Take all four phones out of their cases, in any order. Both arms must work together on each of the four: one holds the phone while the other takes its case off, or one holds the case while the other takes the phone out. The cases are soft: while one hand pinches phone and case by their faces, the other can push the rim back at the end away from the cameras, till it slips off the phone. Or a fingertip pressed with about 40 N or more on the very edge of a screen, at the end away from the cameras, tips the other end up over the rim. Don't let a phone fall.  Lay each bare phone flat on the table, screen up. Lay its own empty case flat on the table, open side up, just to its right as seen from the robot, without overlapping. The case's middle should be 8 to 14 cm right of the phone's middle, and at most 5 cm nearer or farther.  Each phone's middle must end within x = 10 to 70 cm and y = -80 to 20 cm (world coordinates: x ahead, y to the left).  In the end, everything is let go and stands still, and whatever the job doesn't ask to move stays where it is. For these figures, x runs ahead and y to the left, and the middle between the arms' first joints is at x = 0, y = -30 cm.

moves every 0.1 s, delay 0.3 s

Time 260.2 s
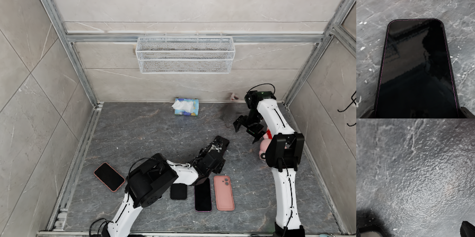C551 R586709392495599491571497430091 L548721372537561570588501453075

R462492492503491500500 L501514497
R470493493502493500500 L500514498
R477494494502494500500 L500514498
R482494495502496500500 L501514498
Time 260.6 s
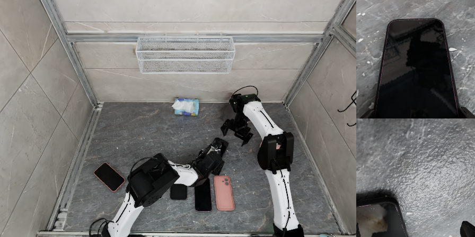C551 R571710389497599490580497440091 L547722372536561570589501453075

R489494498 L501514498
R490495498501498500500 L500513497
R491495498501498500500 L499512496498502501490
R490495498 L498511495497502502490
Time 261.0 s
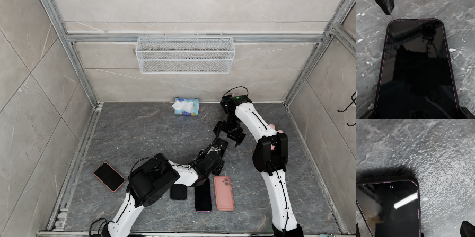C551 R563710387497599490584497446091 L548722372537560571589500454075

R489497496500497500500 L498510496497502503490
R489498496 L498510496497502503490
R490499496500497500500 L498510495497502503490
R492501495 L498509495497502503490
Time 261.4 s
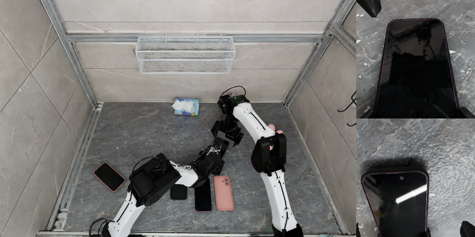C551 R561709387497600492585498448091 L548723373538559571589499454075

R495503496 L498509495497502503490
R497503496 L498509496497501503490
R498502497 L498509496497501503490
R499503497 L498509496498501503490
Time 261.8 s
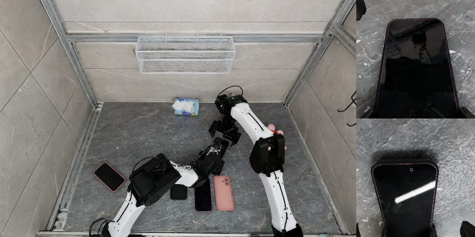C551 R558709387497600492586499449091 L548723373538559571589499454075

R499502497 L498508496498501503490
R499502497 L498508496498501503490
R499502497 L497508497498501503490
R499501498 L497508497498501503490
L497508497498501503490
L498508496498501503490
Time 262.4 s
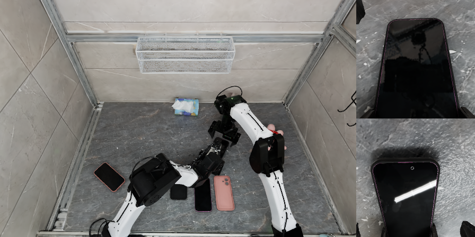C551 R557709386497600492587498450091 L548723373538559571589499454075

L498508496498501503490
L498508496498501503490
R498504500 L497508497498501503490
R496509499 L497508497498501503490
R494518498 L497508497498501503490
R493519498 L498508496498501503490
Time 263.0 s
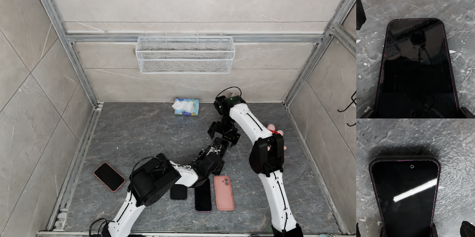C551 R557710386497600491587498450091 L548723373538559571589499454075

R493513501 L498508496498501503490
R494505505504502501500 L498508496498501503490
R495498507505502502500 L497508497498501503490
R497496506504502501500 L497508497498501503490
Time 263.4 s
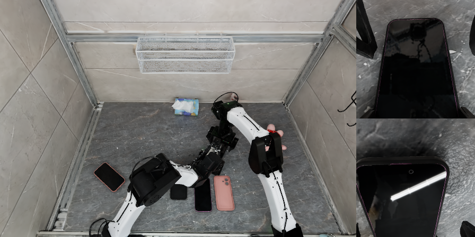C551 R556717383499599487587495451091 L548723373538559571589499454075

R499495503 L497508497498501503490
R499494503 L498508496498501503490
R499494502 L498508496498501503490
R499494501 L497508496498501503490
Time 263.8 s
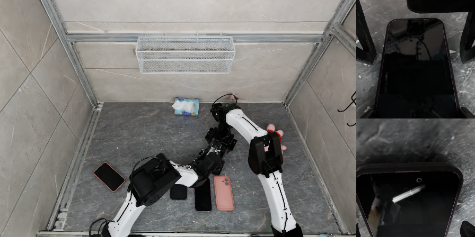C551 R555720384498599490586496450091 L548723373538559571589499454075

R499494501 L497508497498501503490
R500497501 L497508497498501503490
R500501501 L497508497498501503490
R501507500 L498508496498501502490
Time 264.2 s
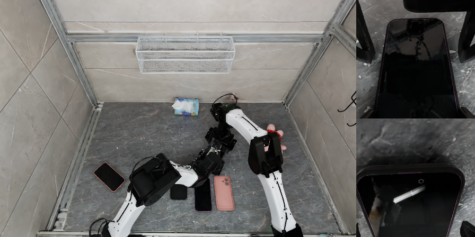C551 R555719384498600490586497449091 L548723373538559571589499454075

R501511500 L498508496498501503490
R501511500 L498508496498501503490
R500510502 L497508497498501503490
R500507502 L497508497498501502490
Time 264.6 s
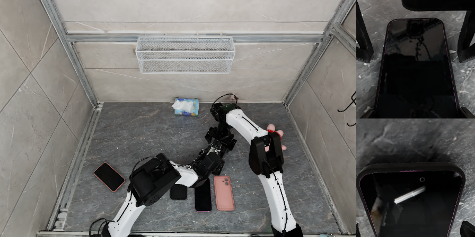C551 R555720384498600491586498449091 L548723373538559571589499454075

R500506501500500500500 L497508497498501502490
R501508501 L498508496498501503490
R501508500 L498508496498501503490
R501508499 L498508496498501503490
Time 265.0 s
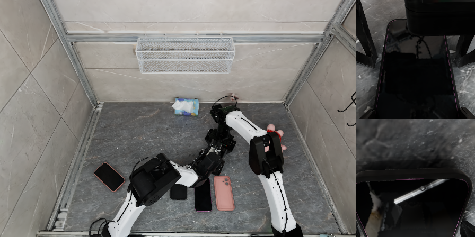C551 R555722384498600491586498449091 L548723373538559571589499454075

R501508499 L497508497498501503490
R501508499 L497508497498501503490
R501508499 L497508497498501503490
R501508499 L498508496498501503490
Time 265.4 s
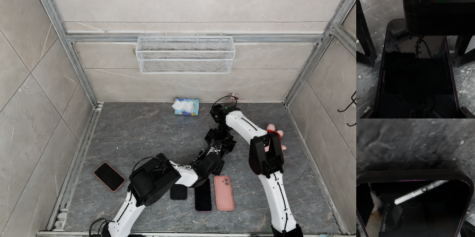C551 R555722384497600492586498449091 L548723373538559571589499453075

R502508499 L498508496498501503490
R502507498 L497508496498501503490
R501507498 L497508497498501503490
R502507498498500499466 L497508497498501503509
R501507498498500499466 L497508496498501503500
R502507498498500499481 L498508496498501502500
R500507498498499500483 L497508497498500502500
R500507498498499500483 L497508497498500502500
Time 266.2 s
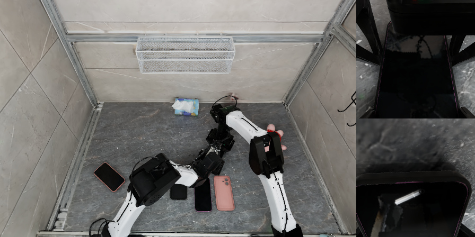C551 R555722385497600493586498449076 L548723373538559571589499454075

R500507498498499500483 L497508496498500502500
R497492500500500502490 L496512495498501505500
R494477502502500504490 L495517494499502508500
R494476503502500503490 L495517494499502508500
R495471502502500503490 L492524492503503514500
R495465502503500504490 L489530490506504519500
R494462502503500504490 L487534489507504523500
R493460499503500505490 L485536487507504525500
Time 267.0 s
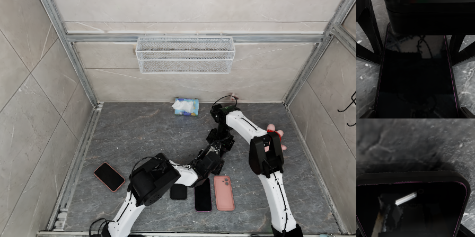C551 R555722385498600492586498449075 L548723373538559571588499453075

R492460498502500505490 L484537485504504523500
R491461498503500505490 L484538485502504520500
R490461498503499505490 L485539484496503512500
R488460498503499506490 L486539484492503505500
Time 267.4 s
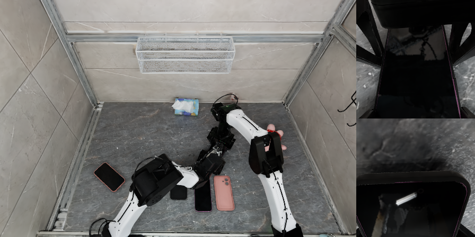C551 R556720386498600493585498448075 L548722374536553577588508453076

R487458499503499507490 L487539484486502498500
R485457499504499508490 L488539483482502492500
R485457500505499509490 L490538482480502491500
R484457501505499510490 L492536481480502491500
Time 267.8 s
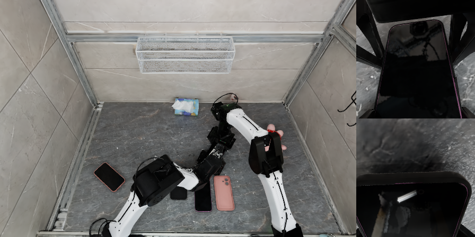C551 R556719385498600492585497448075 L548721374537549579588510453076

R484457501505498510490 L492535481482501496500
R484457501505498510490 L492536481483501499500
R487461500505498508490 L493528483487501504500
R489466500504499506490 L494520486491501508500
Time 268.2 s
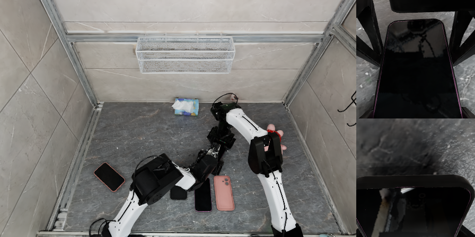C551 R556719385499600491585496447075 L548722374543549576587498451076

R492474499503499505490 L495510490492500509500
R494481498502499503490 L495502493493499510500
R496486498501499502490 L496496495495499509500
R497489497501499501490 L497492496497499507500
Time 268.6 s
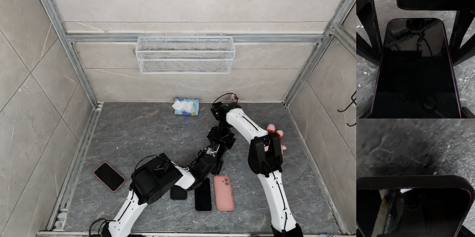C551 R556719385499600491585496448075 L548722374545550574587494451076

R497493497 L497489496497499506517
R497495498 L497488495496498505516
R497493500 L496488497497497503511
R497493502503498501490 L493488501499495502500
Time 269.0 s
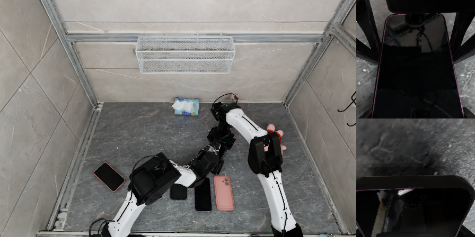C551 R556720385499600490585496448075 L548723373542556571587498450078

R498495502503499501490 L494487502500495501500
R498496502503499501490 L495487503501495500500
R498497502503499500490 L495487503501495500500
R498500502503499500490 L495487503502496500500
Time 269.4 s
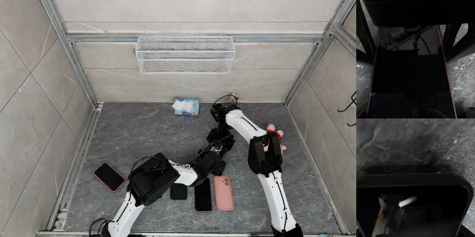C551 R555722384497599489585496448075 L549723372541561568586499449090

R498499502 L495487503502496500500
R498500501 L495487503502496500500
L495487503502496500500
L495487503502496500500
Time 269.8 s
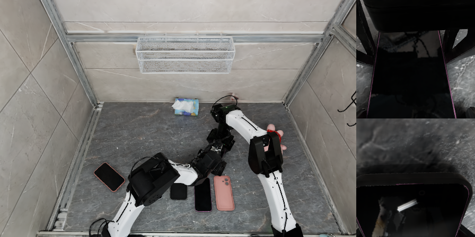C551 R555722384497599489585497448074 L549723372541561568586499449090

L495487503502496500500
L495487503502496500500
L495487503502496500500
L495487503502496500500
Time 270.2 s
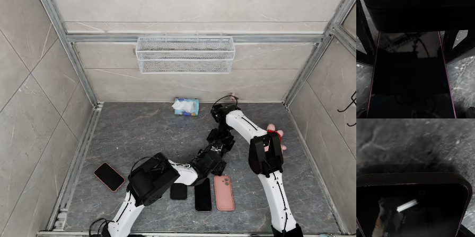C551 R555722384497599490585497448074 L549723372541561567586499449090

L495487503502496500500
L495487503502496499500
L495487503502496500500
L495487503502496500500
L495487503502496500500
L493486504502496500500
L491485505502496500500
L491485505502496500500
L493485504502496499500
L494485503502496499500
L494485504503496499500
L494485504503496499500
L494485504503496499500
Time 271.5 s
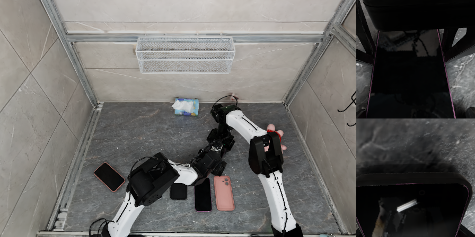C551 R555722384497599490585497448074 L549723371541562567586499449090

L494485504503496499500
L496485505503496498500
L499486507504497498500
L501486508504497497500
L502486508505497497500
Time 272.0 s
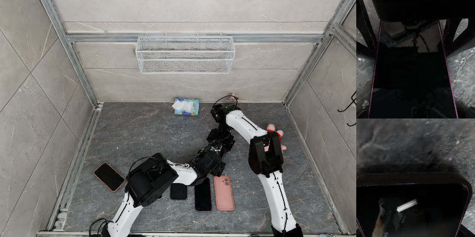C551 R555722384497599490585497448074 L547723370540564566586499449090

L503486507504498496500
L504487506504499496500
L505487505503500496500
L506488504503500496500
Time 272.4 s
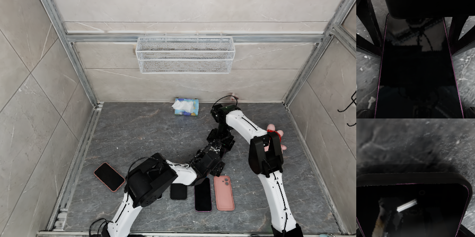C551 R555722384497599490585497448074 L546723371537564567587501451090

L506488504503500496500
L506489504502500496500
L505492503502501497500
L504495502
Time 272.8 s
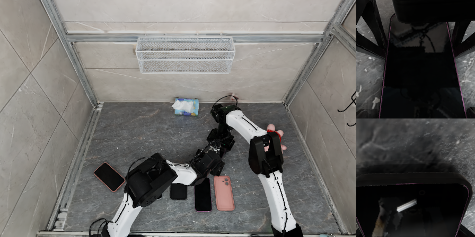C551 R555722384497599490585497448074 L546722371537563568587501451090

L503497501
L502499500
hold
hold
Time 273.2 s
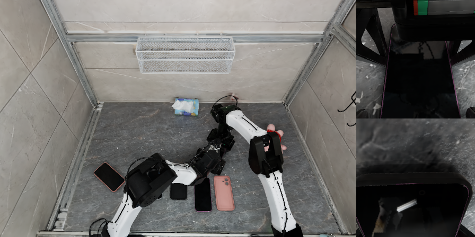C551 R555722384497599490585497448074 L547720372538561569587500452090

hold
L501500500499500500467
L501500500500500500467
L500500500500500500480
L500500500500500500487
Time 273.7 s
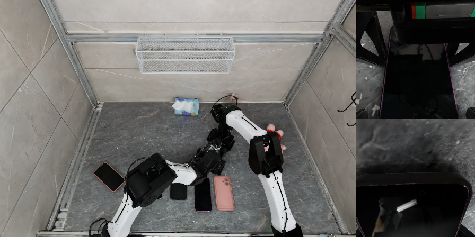C551 R555722384497599490585497448074 L547720372539561569587500451084

L500500500500500500487
L500500500500500500487
R499499501 L499498500
L499497499499500501490
R500498500 L496493495
R500497500 L494489492
R500497500 L492487488
R500497500 L491487486501499499490
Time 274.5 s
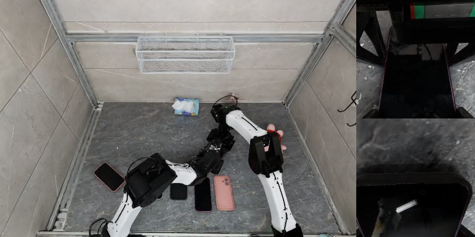C551 R555722384497599490585497448074 L547720372539561569587500451071

R500497500 L492489486
R500497500 L492491489502498499490
R501497501 L494493493503498499490
R501497501 L495494493503497499490
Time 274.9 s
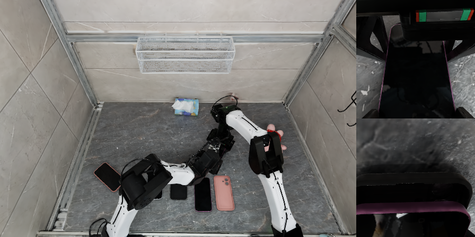C551 R555722384496599490585498448074 L545717369539562568587500450071

R501497501 L495493493503497499490
R501497501 L495492493504497498490
R501497501 L495490492504497497490
R501497501 L496490495504497497490
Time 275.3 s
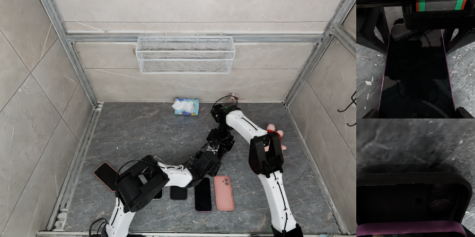C551 R555722384496599490585498448074 L543716367539562568587500450071

R501497500 L498490498504497497490
R501497500 L500491501504497497490
R501497500 L500491501504497497490
R501497500 L500491501504497497490
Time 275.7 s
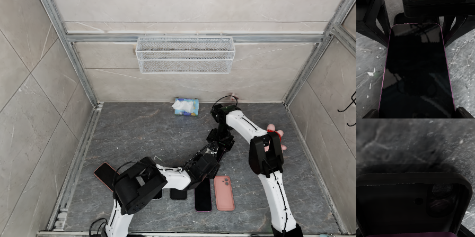C551 R555722384496599490585498448074 L541716364539563568586501450071

R501497501 L500491501504497497490
R501497500 L500492502503497497490
R501497501 L500493502502498497490
R501497501 L500495503502498498490
R501497501 L500497502
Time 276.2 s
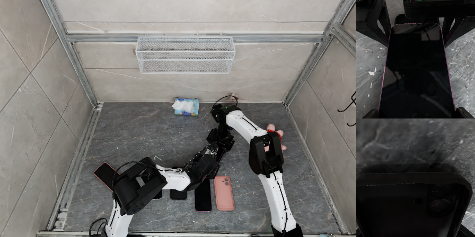C551 R555722384496599490585498448074 L541715364538561569587501451071

R501497501 L500498502
R501497501
R501497501
R501497501
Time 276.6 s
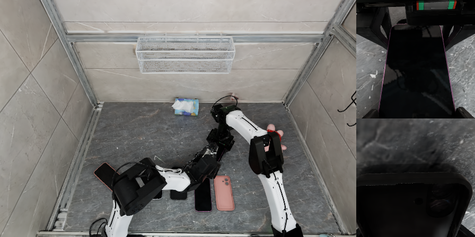C551 R555722384496599490585498448074 L542714364539559570588500452071

R501497501 L495497493501500499490
R501498501 L491495486502500499490
R501498501 L480493478503500498490
R501498501 L472492474504500498490
R502498500 L474495479503500499490
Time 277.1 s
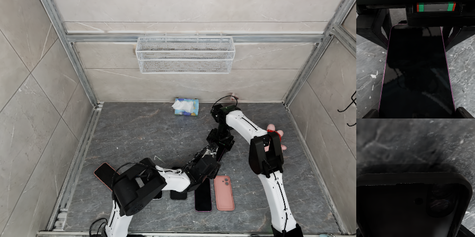C551 R555722384496599490585498448074 L541713363539558571588500452071

R502498500 L470497492
R502498500 L468499503
R502498501 L463503506
R502497501501500499514 L461505509497504502490
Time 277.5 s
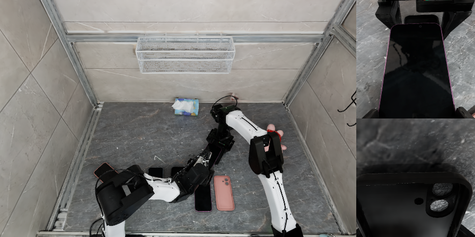C551 R555722384496599491585498448074 L533710355540554574588500452071

R502497501501500499512 L466507510496506502490
R502496501501500499510 L471507509496508502490
R501489502 L486511517497509502490
R502482503 L500516525498510501490
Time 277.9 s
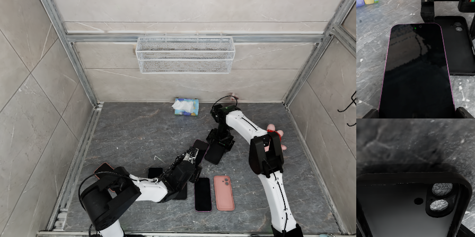C551 R555722384496599491585499448076 L520708359536553577590500457071

R501481504 L511515521498510500490
R502472507 L522520524499510500490
R502465508502500499500 L529520526500509499490
R503469506 L529517524501509498490
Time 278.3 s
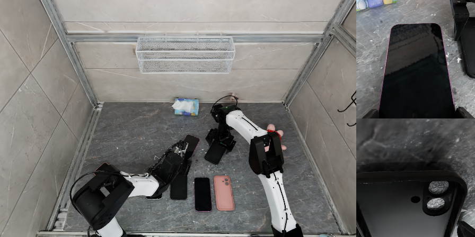C551 R555721384497600491585498448086 L510709367535554577591500459071

R502476508505497496506 L522519517500507499490
R500484510508495493506 L515520510500507499490
R495490518514492490500 L513517507500506499490
R490491526519490489500 L511514505499506499490
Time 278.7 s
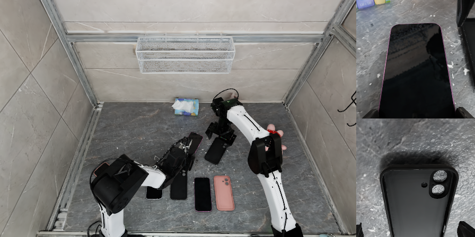C551 R554713388497600495585500448087 L515714374537554576590500456071

R488492533523489489500 L510509503499506499490
R490492537526489490500 L510506503499506499490
R492490539527489491500 L510507502499506499490
R491481543530489492500 L509508502498506500490
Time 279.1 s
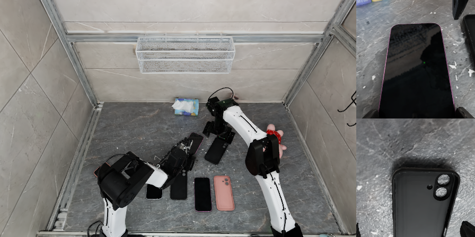C551 R553711389505600502589497454091 L515717375537553576590501456071

R486468549535489495500 L508510500498506500490
R482461553538488497500 L510508498498506500490
R478459555539488499500 L511510496497506500490
R476459557539488500500 L511513495496505501490
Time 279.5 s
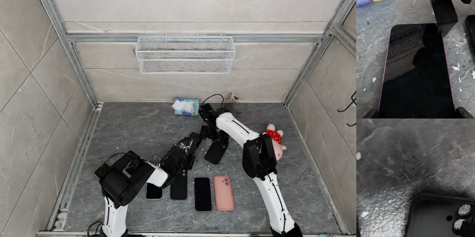C551 R550720395517596520594490466091 L515718377537553576590501456071

R474458559540488502500 L512512494496506500490
R471459559541488503500 L513509492496506500490
R473459554539488503500 L511504492497505500514
R476459551537489503500 L507502494498503501513
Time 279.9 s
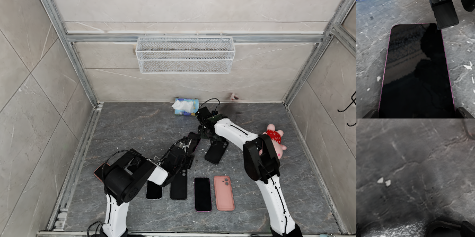C551 R548720402520588544597489477091 L514721379536555576590501457071

R482459544531492504500 L503497492497502502510
R486459536525494504500 L499496488496502503500
R489460529520497504500 L496485483495502503500
R492463523516499504500 L493475479495501503500
